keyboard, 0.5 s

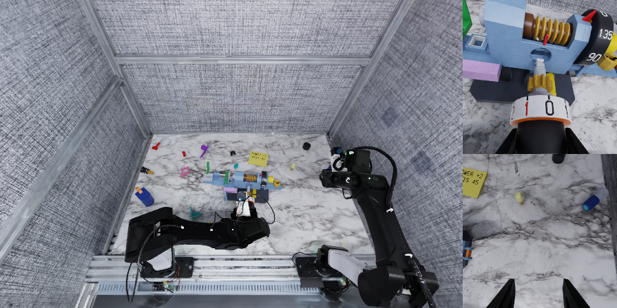R 387 661 419, 1 80 60, 100 0 -1, 43. L 68 765 337, 21 48 85, 96 -25 -10, 43. Camera 878, 0 78 63, 100 0 0

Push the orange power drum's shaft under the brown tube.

L> d1 r3 w18 k3 e1 j2 x15
